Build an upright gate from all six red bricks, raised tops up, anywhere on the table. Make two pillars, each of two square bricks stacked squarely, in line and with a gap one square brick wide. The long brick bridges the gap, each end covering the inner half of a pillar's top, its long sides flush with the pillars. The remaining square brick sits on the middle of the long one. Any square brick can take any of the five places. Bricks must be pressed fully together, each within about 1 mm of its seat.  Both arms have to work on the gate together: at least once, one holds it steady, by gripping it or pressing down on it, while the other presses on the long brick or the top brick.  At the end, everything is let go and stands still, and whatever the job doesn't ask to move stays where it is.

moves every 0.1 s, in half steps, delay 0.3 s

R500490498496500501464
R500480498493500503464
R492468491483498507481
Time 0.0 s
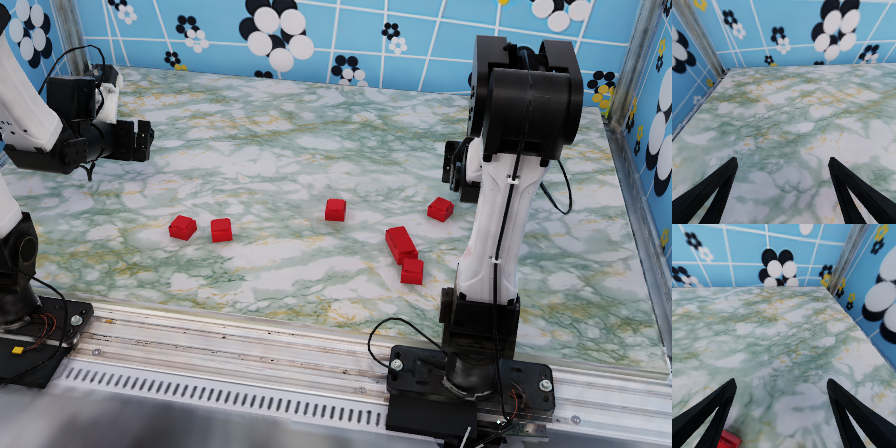C539 R563650479530547583595495469093 L405651505510544589599503487092

R486452488478496510500
R472462471468496514500
R459488447456496516500
R449514422448496518500
R438524410446496518500
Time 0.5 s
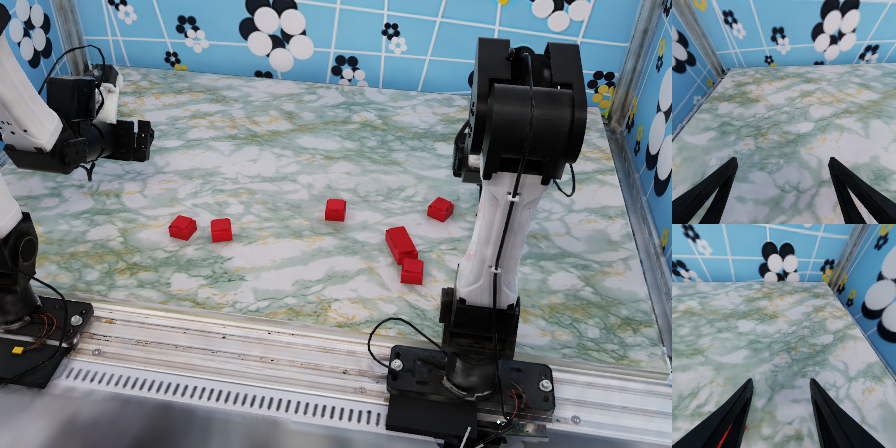C539 R562646478528554580595495470058 L405651505510544589599503487092

R453520423458498516500
R455514425462500513500
R453510423464500513500
R452502428468500512500
R451498426469500510500
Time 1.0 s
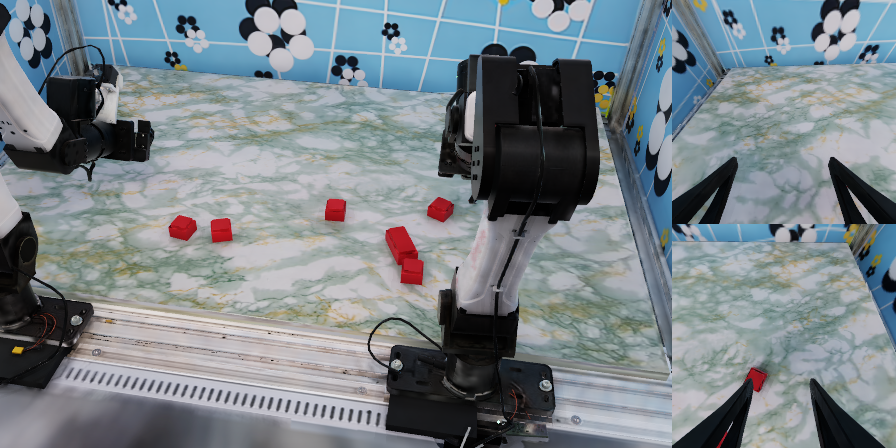C539 R553646467519575564597496475058 L405651505510544589599503487092

R453500423469502510500
R455502425469502508500
R457502423467504508500
R456500421465504509500
R462498428471504508500
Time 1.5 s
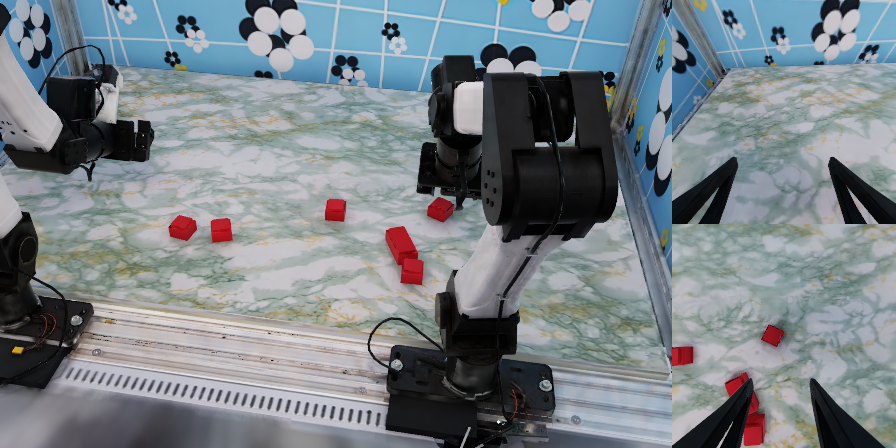C539 R542649454511587547598499480058 L405651505510544589599503487092

R465498431471502508500
R468498437471502508500
R471496446473502507500
R478496457477502506500
R482500461476502504500
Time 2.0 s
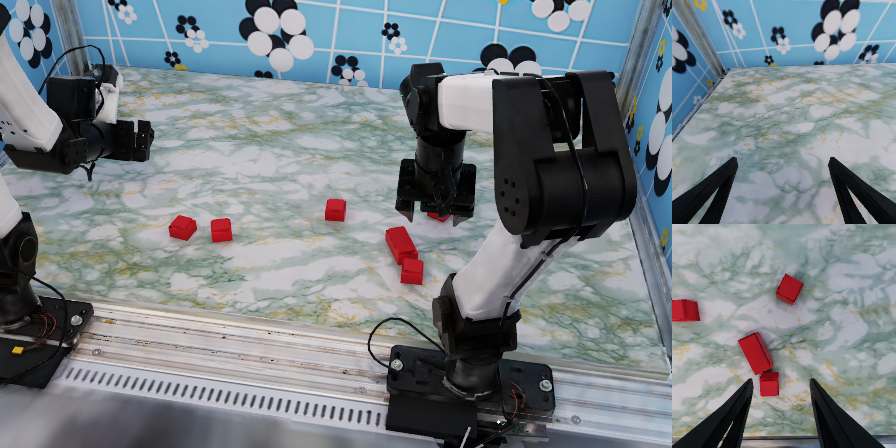C539 R533651441506595529598499482058 L405651505510544589599503487092

R483500467476502504500
R484498470478500504500
R485498474480500504500
R487498474482500503500
R487500476480498504500
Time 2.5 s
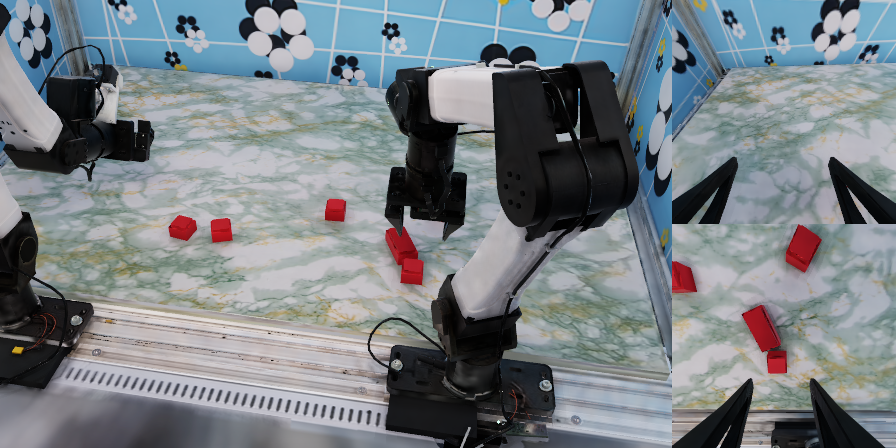C539 R529652435503599516598500482058 L405651505510544589599503487092

R490500478476498504500
R492498481478498504500
R495496485482498503500
R497494486488498502500
R500492488492498500500
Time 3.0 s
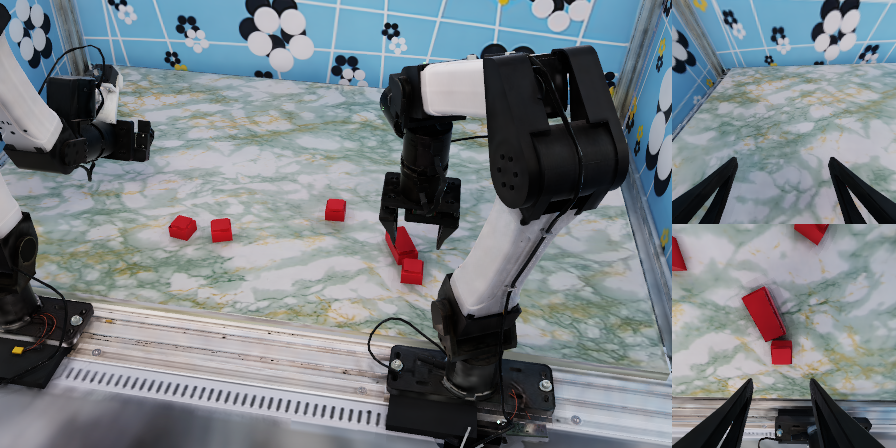C539 R526653432500600506599501483058 L405651505510544589599503487092

R502492491494498499500
R503492493494498499500
R503494493
R503498493
R503500495
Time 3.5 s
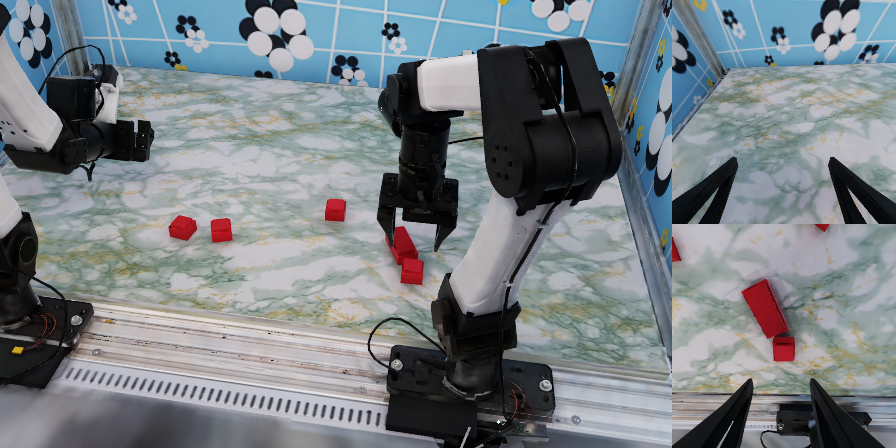C539 R526653431500600501599501483058 L405651505510544589599503487092

R502500498
hold
hold
hold
R500506508
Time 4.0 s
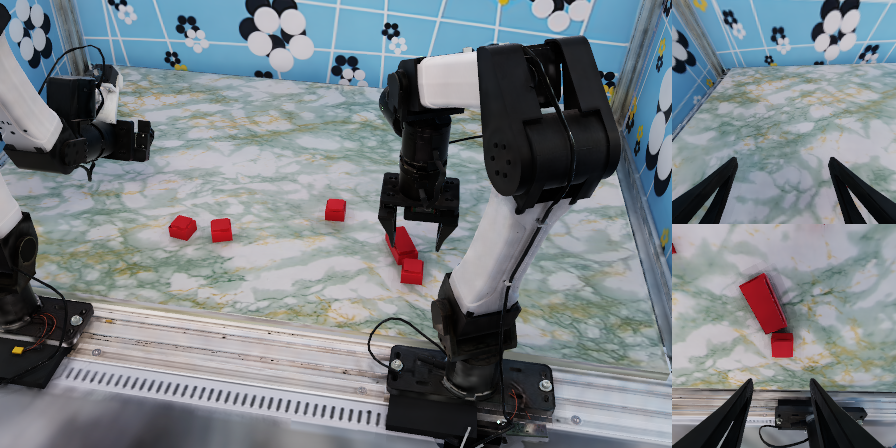C539 R526653430500600499599500484058 L405651505510544589599503487092

R500514512
R501532514
R499544515
R500542510
R499544504
R499540504
R499542504
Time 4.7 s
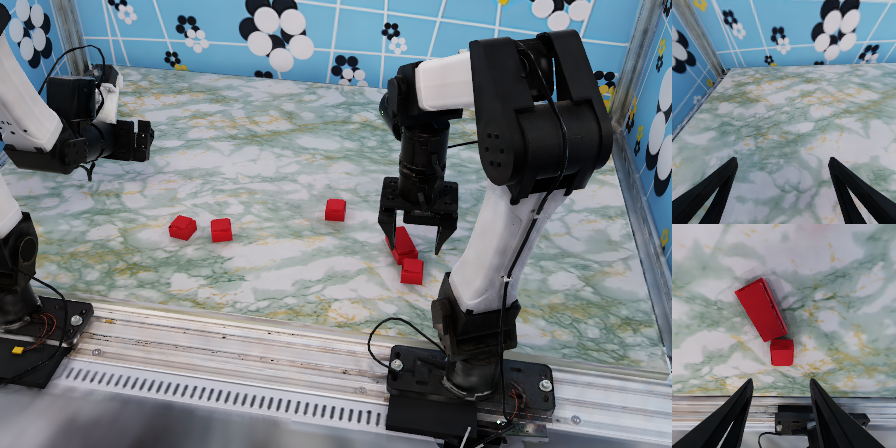C539 R526656432500600498599499484058 L405651505510544589599503487092

R498534502
R498530502
R500528502
R500530500
R502530498
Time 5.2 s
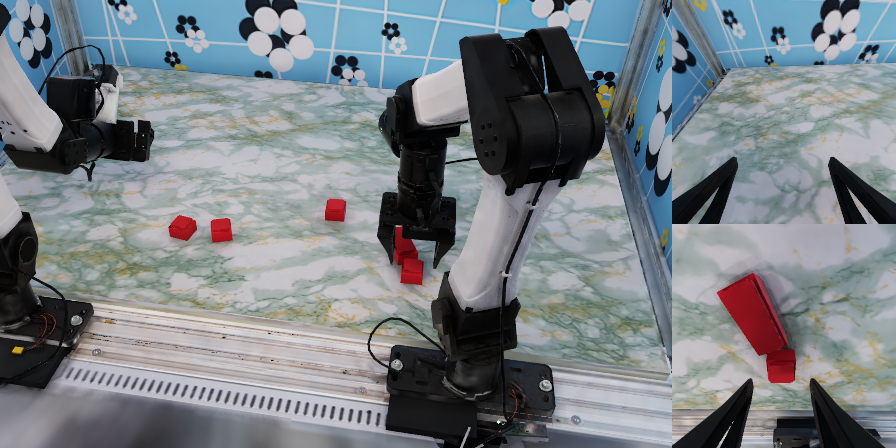C539 R526662432500600498599499484058 L405651505510544589599503487092

R500526498502498500489
R500524498502498500489
R501520496502500500494
R501516496
R501512494
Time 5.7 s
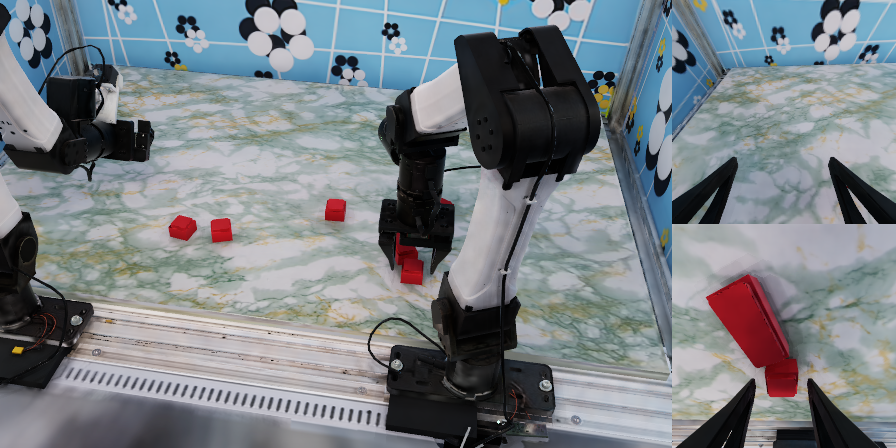C539 R526666432500600498599500484050 L405651505510544589599503487092

R501510494
R501510494
R500510492
R501508494
R500504498
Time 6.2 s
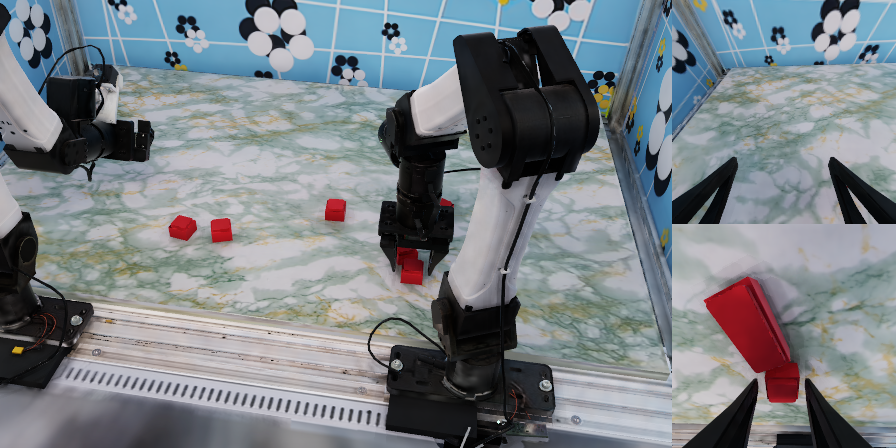C539 R526667433500600499599500484047 L405651505510544589599503487092

hold
hold
hold
hold
hold
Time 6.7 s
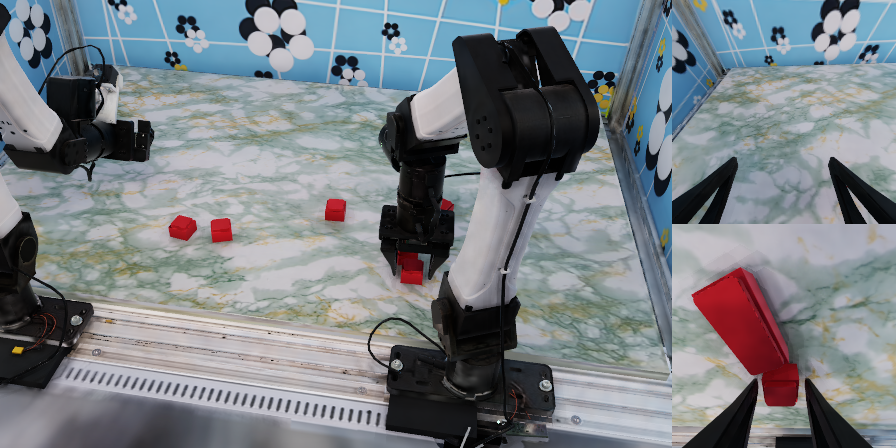C539 R526668432500600499599500484047 L405651505510544589599503487092

R500500498498500500460 L502488500496504501500
R500500498498500500460 L504476497494508501500
R500500498500500500470 L523468492488520502500
R500500500500500500470 L541462490482528503500
R500496500500500500470 L561478478477534506500
R502490500 L576500463471534508500
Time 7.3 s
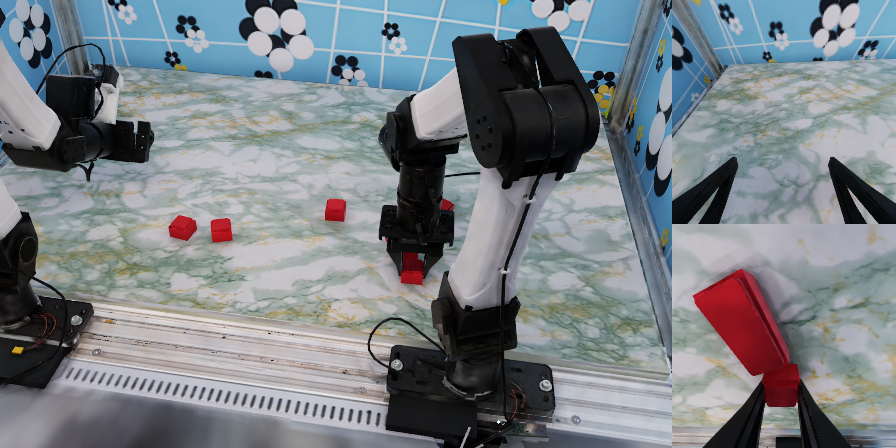C539 R526668432500600499599500484030 L406651504512546588599503485092

R500488500 L581516454471534508500
R506468501 L580520450473530509500
R512448500 L577510455477524508500
R516432501 L582498458483522507500
R513442504 L556492475489514504500
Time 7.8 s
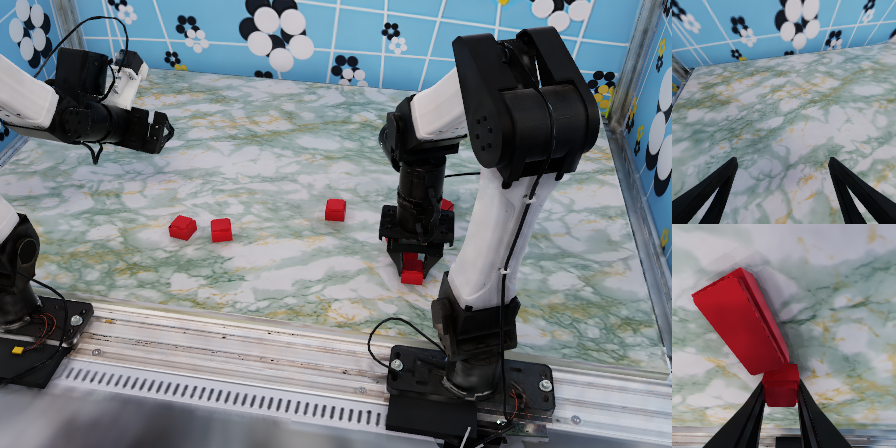C539 R526668432500600499599500484030 L418647499526557578594503467092

R533450494 L551488478491510504500
R557454487 L556486475491508506500
R573448488 L572484470491512506500
R554454494500494500490 L555486479493508503500
R555462491500490500490 L549494480491504506500
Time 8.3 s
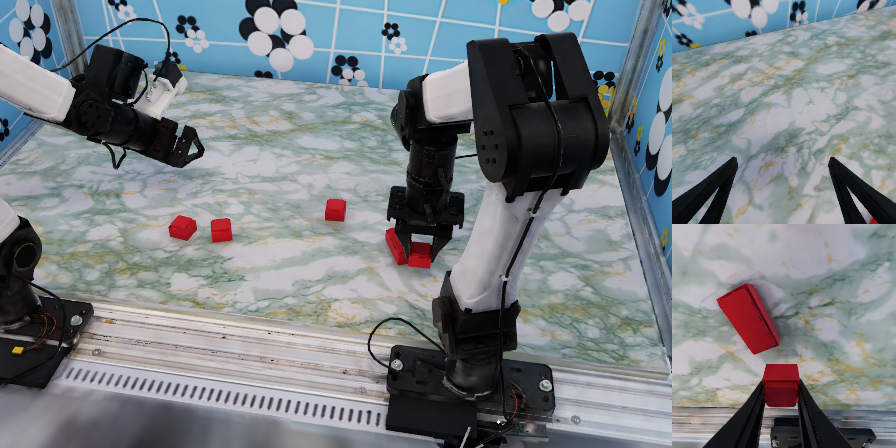C539 R530660432499600499598501482030 L433649491535566566587502451092

R565472488500490498490 L554500475487504509500
R581472489500490498490 L569500468487508509500
R562472494502490498490 L553496478491506506500
R561476499504486497490 L549498478491504506500
R566482496504486497490 L554500475489504508500
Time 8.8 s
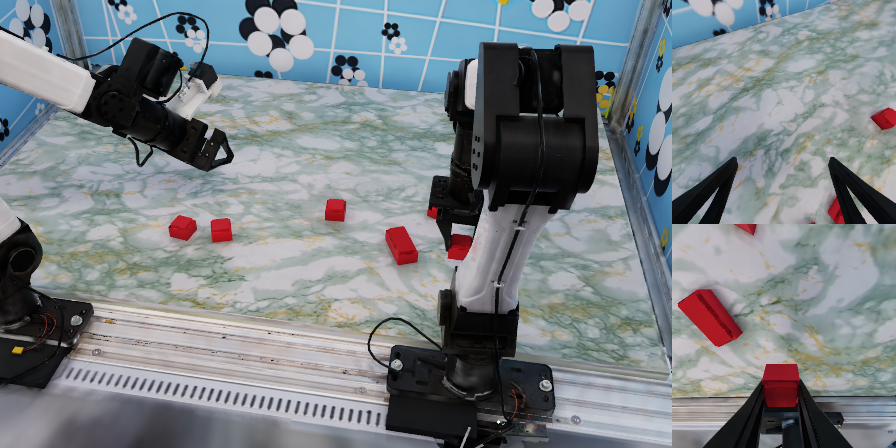C539 R544654430498600498597501478030 L447647484540570558582501442092

R580484493502488498490 L570498470490508510500
R560486497502488498490 L555496477493506507500
R549490501500486500490 L549498478493504507500
R543496502500486500490 L552502476492504510500
R551498502502490500490 L568502473490508510500
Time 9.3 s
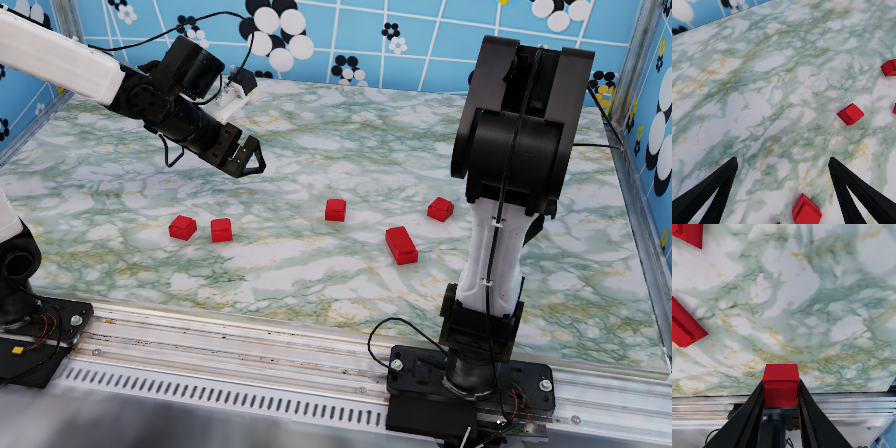C539 R559652428499600499597501476030 L461646477543575550576501434092

R542496504504492497490 L555500477493506507500
R528496509506492497490 L551500478494506509500
R521498512506492497490 L554502473492506512500
R521500512504494497490 L572502470492508512500
R516500511504494497490 L554502473494506509500
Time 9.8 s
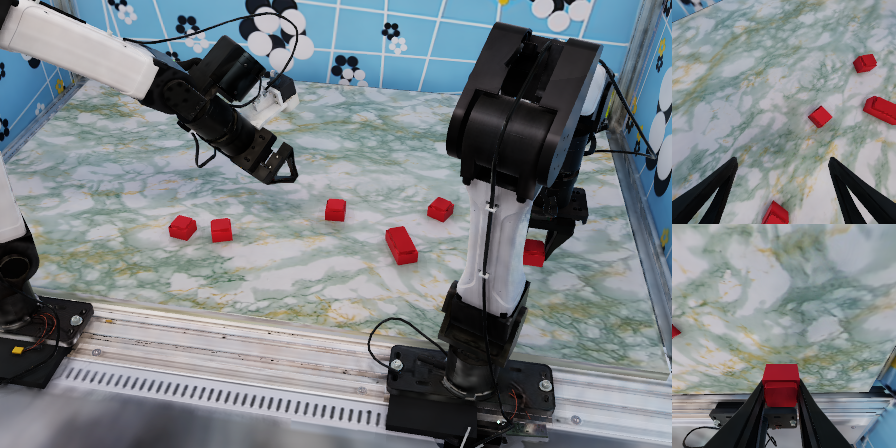C539 R567653426498600497598501478030 L474646471544579543570500429092

R512498510504496497490 L548506475494506511500
R510494510504496497490 L550506474492508514500
R508494509 L568506471492510514500
R507494507 L554506471494510511500
R507494507 L549508468492510514500
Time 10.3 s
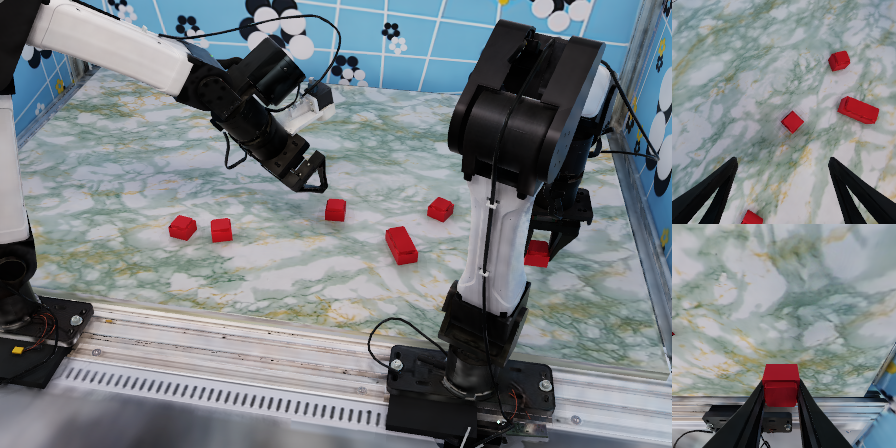C539 R568654427499600498598501480031 L487646465544582536564500423092

R507494507 L551510468491512516500
R507494507 L569510465489514516500
R505496503 L551512468490512514500
L546516463489516516500
L544518461490518520500
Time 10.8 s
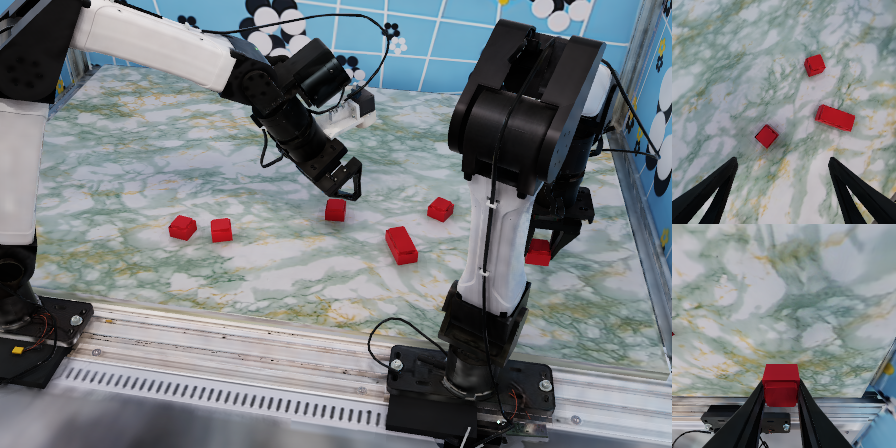C539 R569654427499600498598501482031 L501646460542586531557501418092

L556516463490520520500
L544518463491520518500
L528522464490520520500
L515524471490518522500
L516522477492518520500
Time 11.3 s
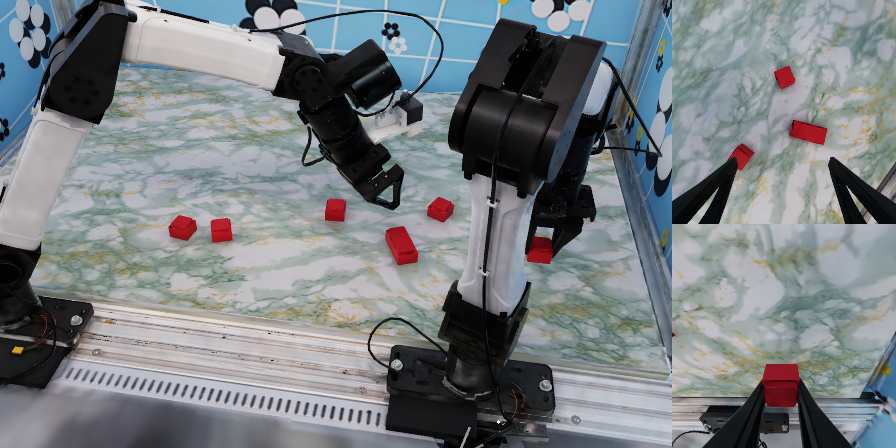C539 R569654428499600499598500482031 L515646454540589523549501413092

L512522475494518520500
L506522477493516518500
L504520477495514517500
L497520482494510513500
L497520484495512515500
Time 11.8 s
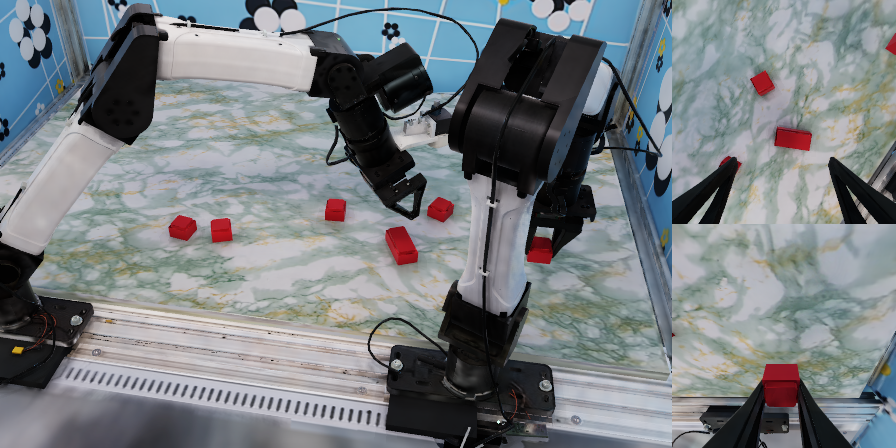C539 R569654428499600499598500482031 L521647450536592516540501408092

L499522484493516518500
L503522485493518518500
L495524485493518518500
L484526483494516520500
L483522485495510517500
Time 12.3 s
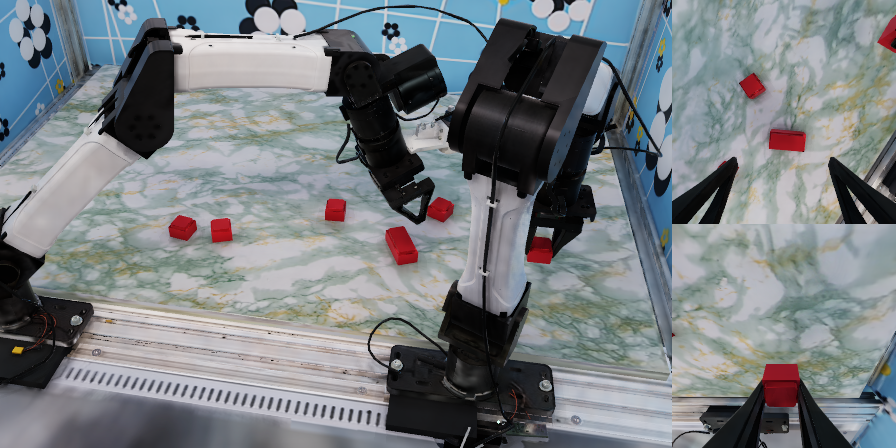C539 R569654428499600499598500482031 L524647449533594513534501406092

L486520488496508513500
L486520488496506511500
L488518490496504509500
L490518490497504507500
L495516493497502507500
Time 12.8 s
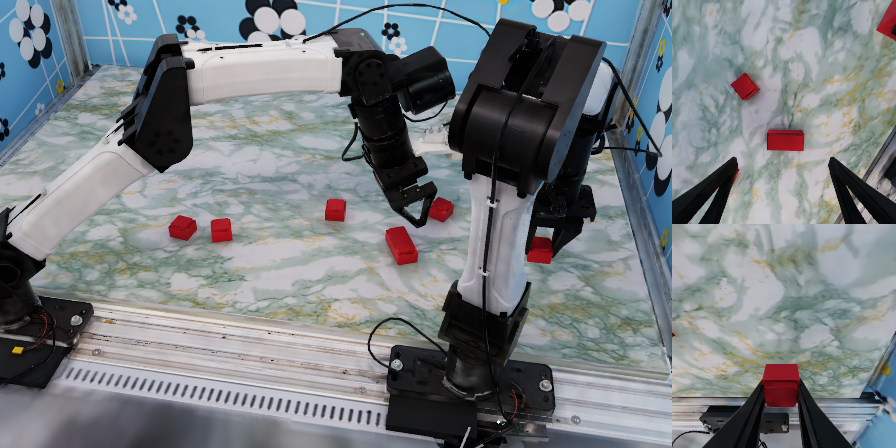C539 R569654428499600499598500482031 L525648448529595510529502404092

L497512494
L497510496
hold
L500494500
L500494502
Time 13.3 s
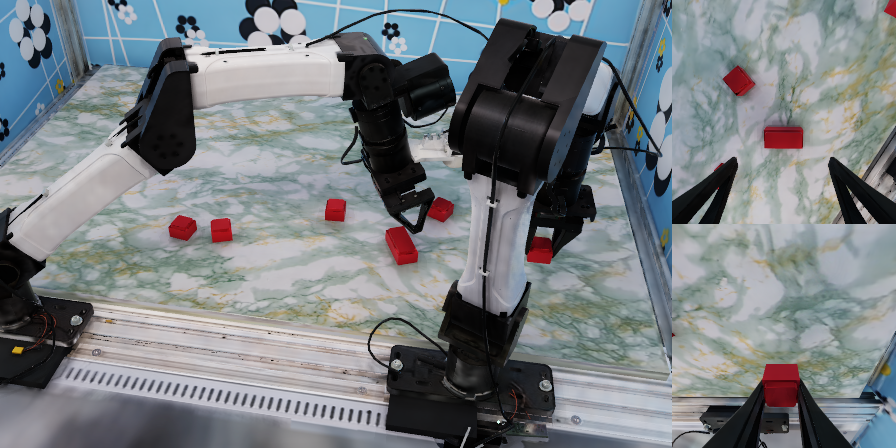C539 R569654428499600499598500482031 L523651447525596508527501404092

L500494502
L500494502
L502494502
L500494502
L500494502
L500494500
L500494502
L500504502
L498512502
L498530502
L503530504
L511508504502502489500
L518498507504502487500
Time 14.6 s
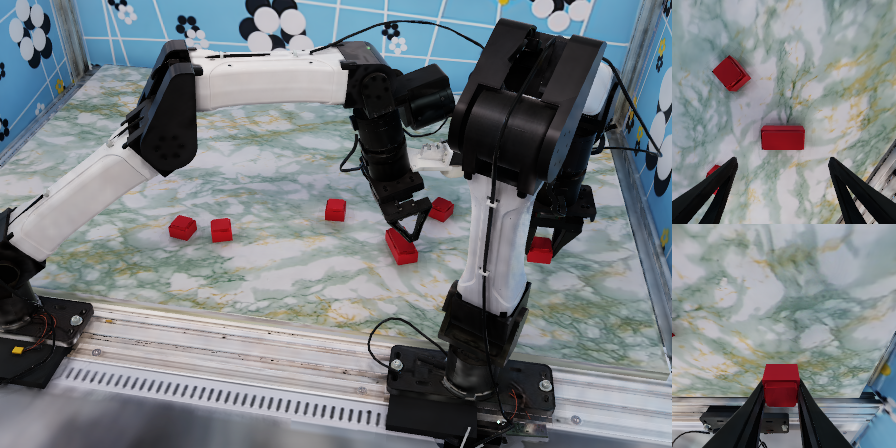C539 R569654428499600499598500482031 L522655446522597507527501404092

L520492508505502485500
L518494507504500487500
L513492506504500489500
L514490508502500489500
L511494506502500491500
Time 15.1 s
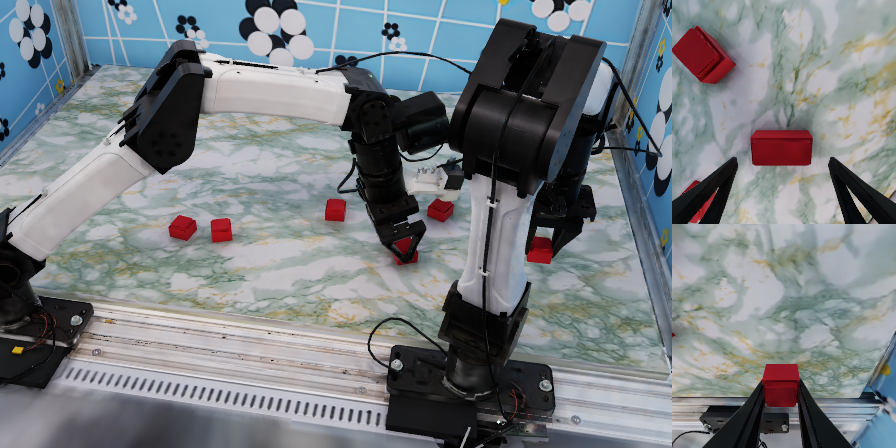C539 R569654428499600499598500482031 L521664446521598507526501404092

L511494506502500491500
L509494504502500491500
L509494504503500493487
L509492504503500493487
L511484506502500491493
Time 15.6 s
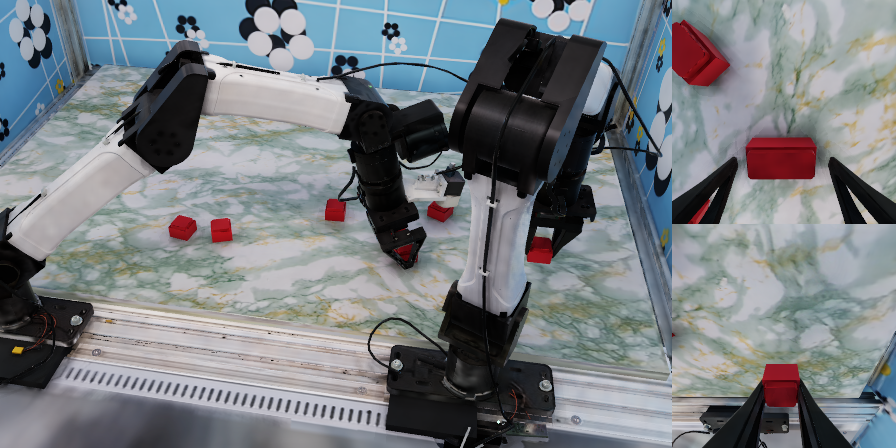C539 R569654428499600499598500482031 L522667446523597507526501404092

L507484507503500493500
L505484505
L505482505
L505480505
L505482505
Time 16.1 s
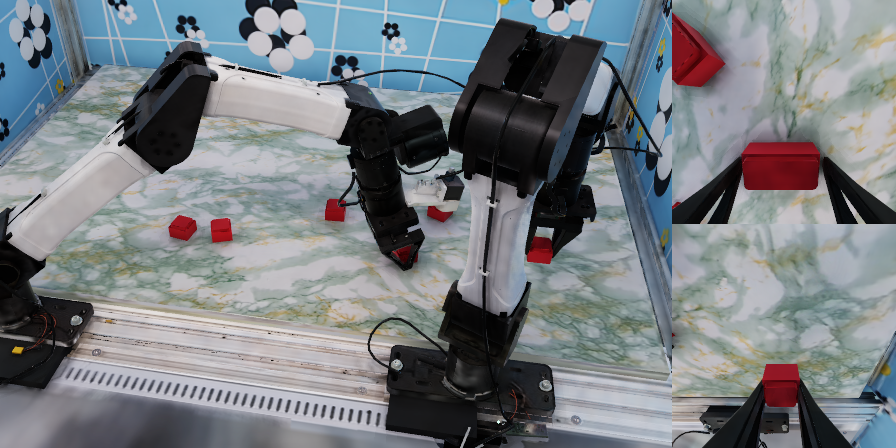C539 R569654428499600499598500482031 L522669446523597507526501403080

L505482503
L505484503
L502490502
hold
hold
L498504500
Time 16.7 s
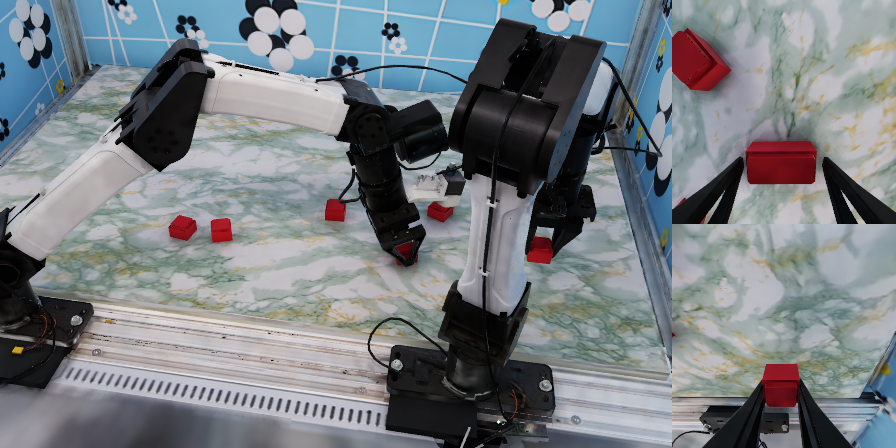C539 R569654428499600499598500482031 L523667446526596508526501403080

hold
hold
L500502500500500500460
L500502500498500500460
L500502500498500500460
L500502500500500500460
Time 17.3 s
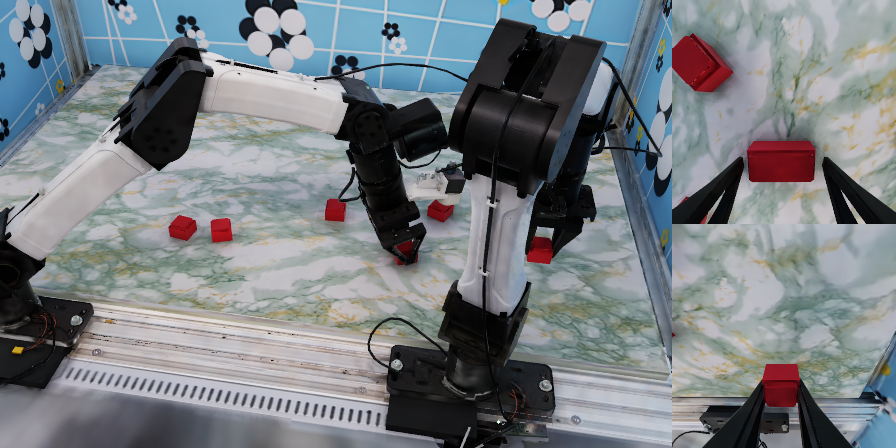C539 R569654428499600499598500482031 L523666446526596508526501403071

L500502498500500500460
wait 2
L500494500
L498488500
R491496506 L492460500500506500490
R483490509 L482432499500512502490
R483488509 L484426499500512500490
R465486521500498500490 L464424503499516496490
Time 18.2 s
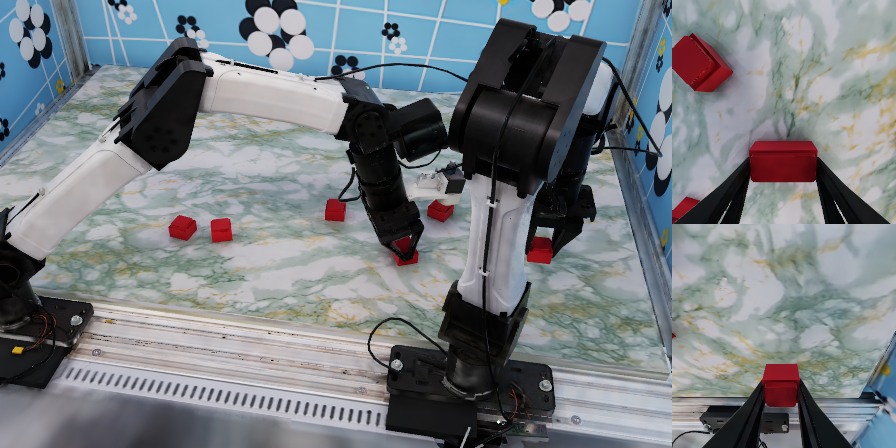C539 R569654428499600499598500482031 L523666446526596508526501403062

R451484530 L440436505499518496490
R438482538 L418450506500520500490
R456484527 L446466506500516498490
R454488527500508502490 L452476505499516496490
R445490531498508502490 L445486500499518496490
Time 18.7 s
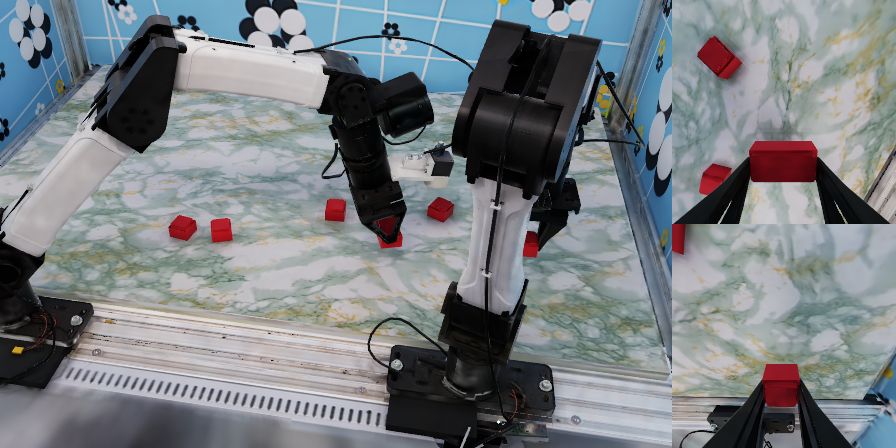C539 R564653431500600499599500485031 L514656446525597506517501402062

R428490540 L422490498500518498490
R445494531 L448482504499514496490
R448500528496508503490 L454476507500514492490
R443500531496508503490 L450482505500516492490
R431500542496506503490 L423492500499516496490
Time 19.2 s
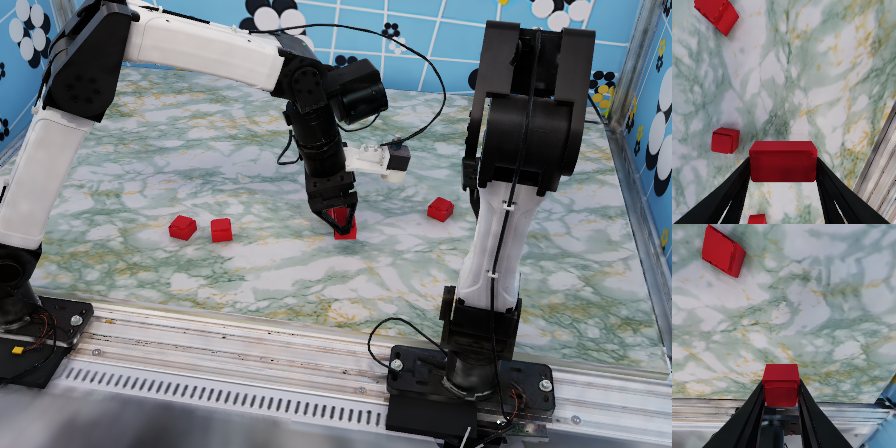C539 R552650438501600501599500488031 L499653446523597503508501400062

R443498533 L443490503499512496490
R447500532496508503490 L450488503499514494490
R442502536498508502490 L445492500499516494490
R429502544498506502490 L424500498498516498490
R443502533 L443498499498512498490
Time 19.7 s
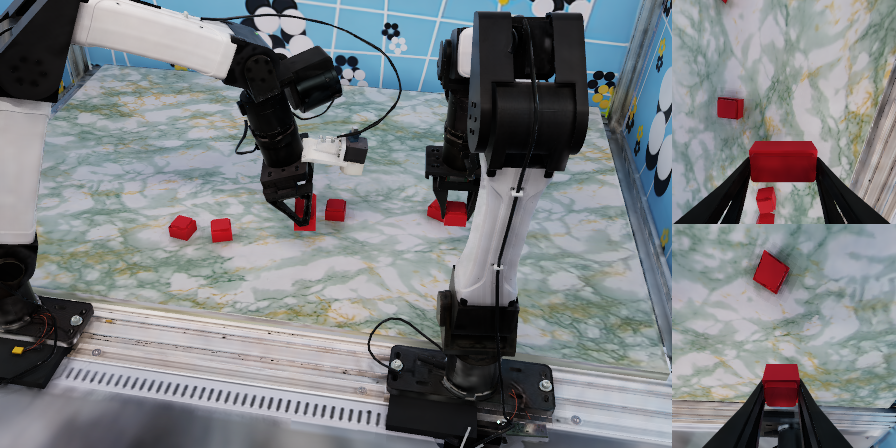C539 R541650444500600500599500487031 L486650447525597502502502400062

R446504535498506500490 L447498500499514496490
R440504538498506500490 L441502499497516496490
R427506544 L420508497498516498490
R441506534 L443502499498514498490
R445508531498506502490 L444504496497516496490
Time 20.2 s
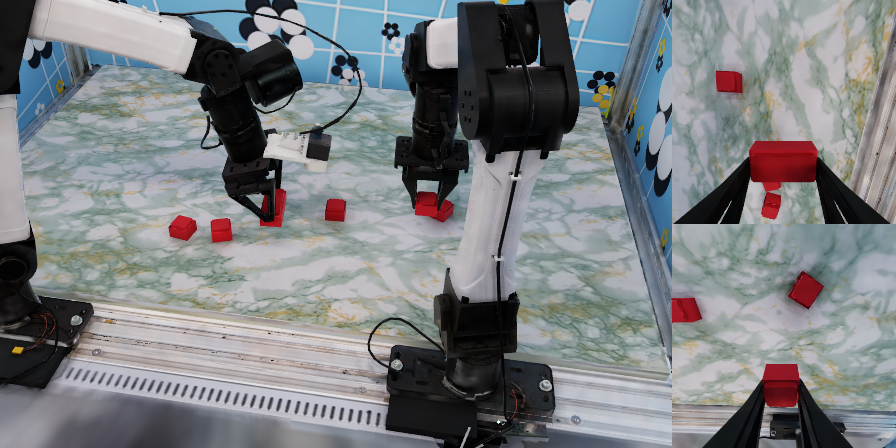C539 R531650451500600500599500487031 L472649448526597501495502400062

R441510534496506503490 L440508495498518498490
R427512544 L417514493496518501490
R439512532 L440508495496514499490
R442514527 L442512493496518499490
R448516524496504499490 L441518489494520499490
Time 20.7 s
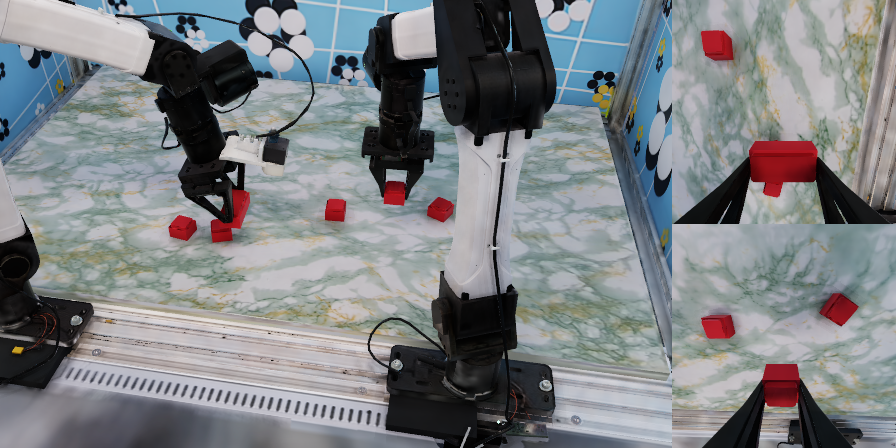C539 R519651458499600501599501487031 L458650449526597500488503401062

R444516529 L433522488494520501490
R447518522 L445516490494520501490
R458520516496500499490 L459514487494520499490
R468520514 L467516486492520500490
R474520511 L468518484492518500490
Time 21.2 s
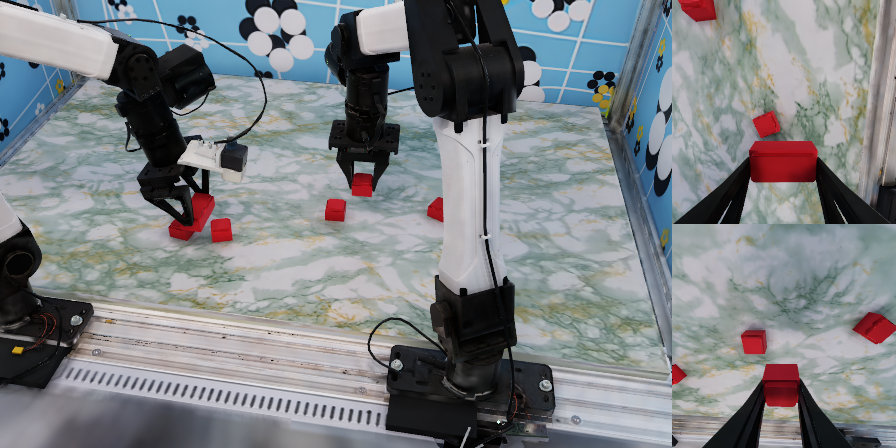C539 R508652465498600501599502487031 L444653450526597499481504402062

R473518509 L475514484492516500490
R475518509 L479510484492514500490
R477518506 L483508485492512500490
R481522506 L487510484492510500490
R481524506 L489510484492510500490
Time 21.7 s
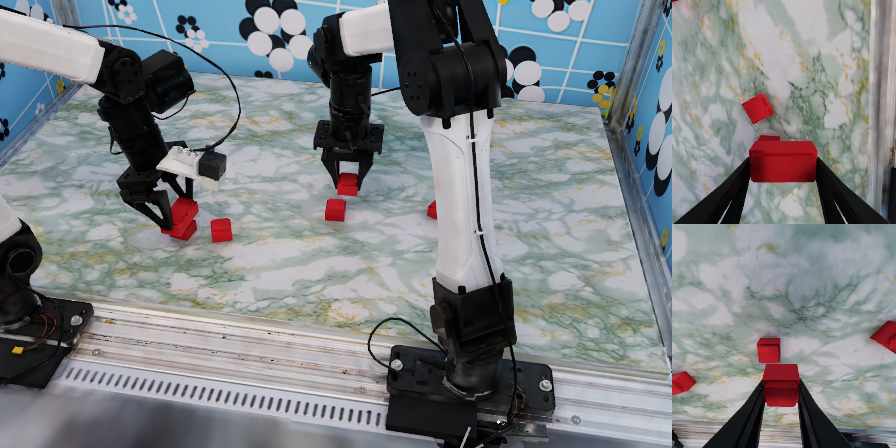C539 R503654468499600501599501487031 L437655450526597497472504404062

R483524505 L493508483492508500490
R485518505 L495506485492506500490
R487514507 L497504484492504500490
R487512507 L497504486490502500490
R487512507 L497504486490500500490
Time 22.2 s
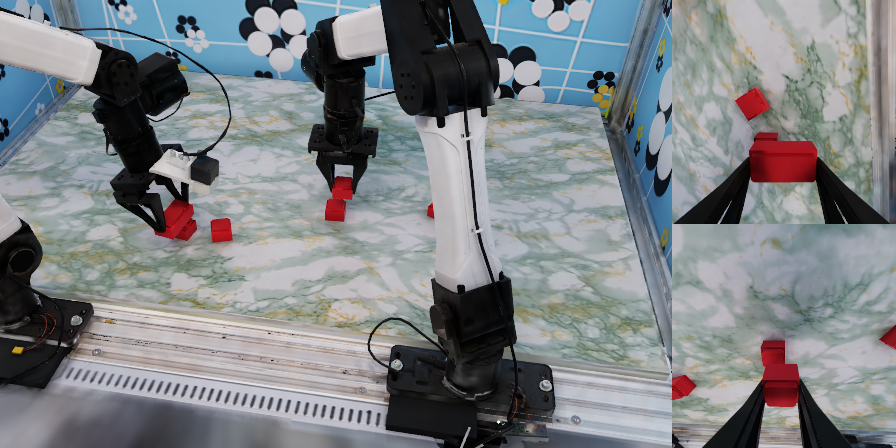C539 R501656468499600499599501487031 L435656450525597496467505406062

R489512504 L497504486490500500490
R490512502 L500504488492500500490
R494506501 L498504490494500499490
L499504492
L497504494
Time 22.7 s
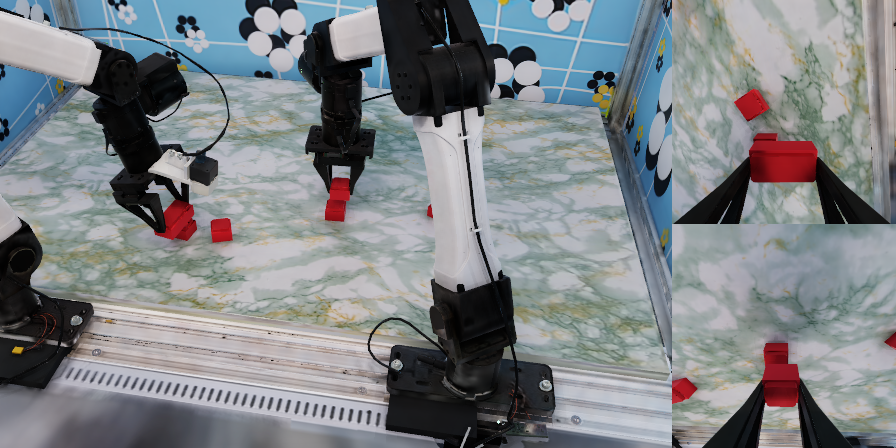C539 R500657469499600499599500487031 L436656450526596495466504406062

L497504496
L498504498
hold
hold
hold
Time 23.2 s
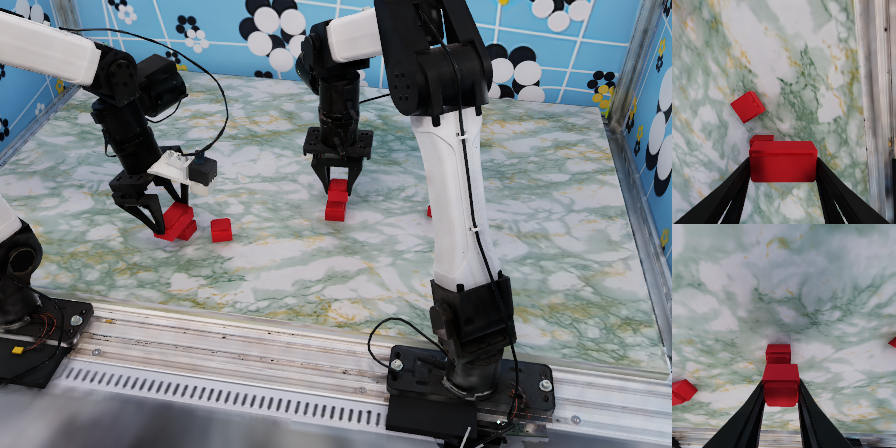C539 R499658469499600499599500487031 L435656449527596493466503406062

hold
R498508500 L496504503
R496514501 L494506503
R494518501 L493510505
R492520500 L495508507
R493516497 L497506507
R497512496 L500508508
R501510496 L500510508
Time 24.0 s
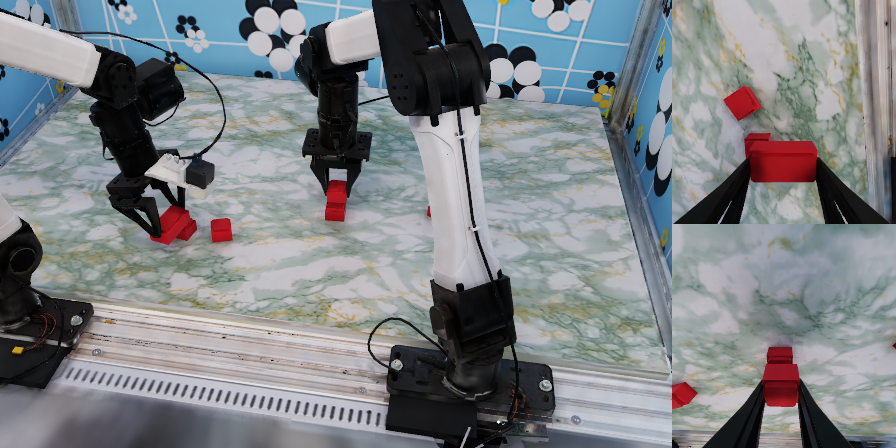C539 R499659470499600499599501487031 L434658448525596492466501406062

R503508493 L501508508
R503508493 L503504507
R503508493 L505500507
R502508491 L505498507
R502508491 L505498505
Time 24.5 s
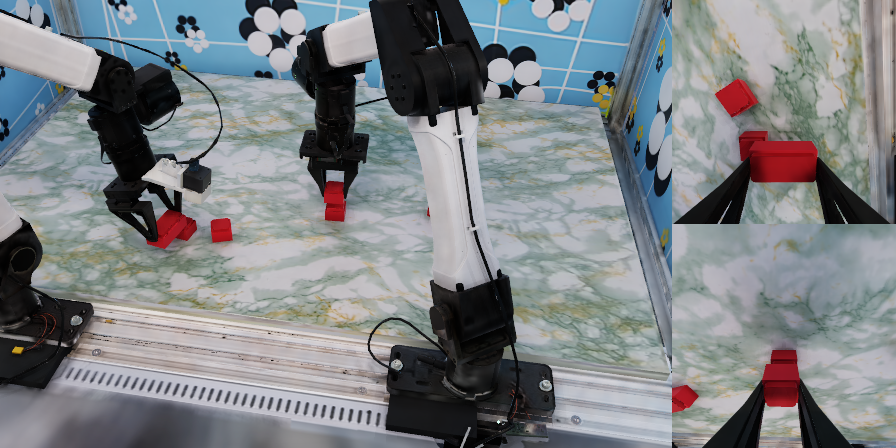C539 R498660470499600500599501487031 L432660449525596491466500406062

R503506493 L505500505
L503500504
L503500504
hold
hold
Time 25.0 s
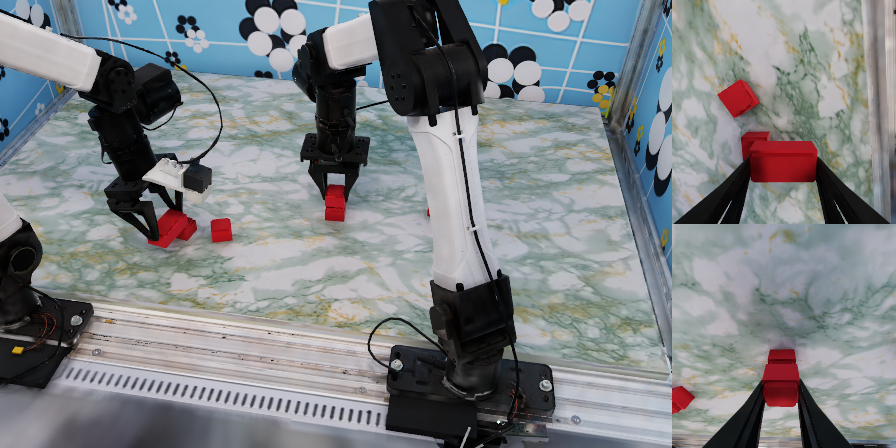C539 R498661469500600499599500487031 L433660449525596492466501406062

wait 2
R500502500500498500490 L500500500498498500490
R500504500498496500490 L502500502498496500490
R500506498
R500508498
R502510498498496498490 L502500502498496502490
R502510498 L502504502
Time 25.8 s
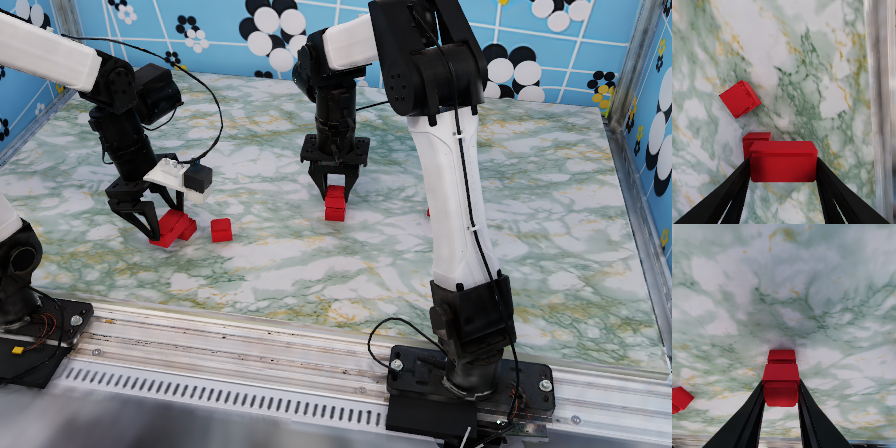C539 R498661469500600498599500487031 L433660449526596492466501406062

R502512498496496499490 L500506500496498503490
R502514498495496497490 L500508500
R500514500498496500490 L498510498497498505490
R500512502502496502490 L498508498497498505490
R498508502 L500508500500498502490
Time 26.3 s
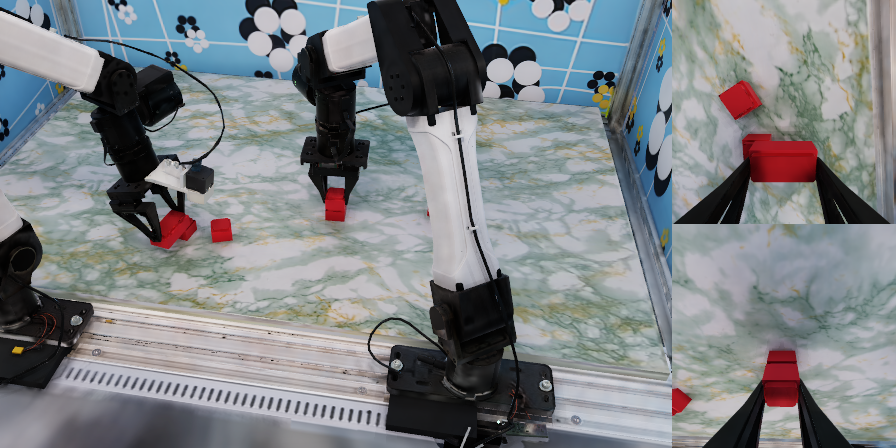C539 R498662469500600498599500487031 L433661449526596491467500406062

R500506500 L501508504506498499490
R500506500 L500508502
R500506500 L500508500
R500506500 L500508500
R500506500 L498508500
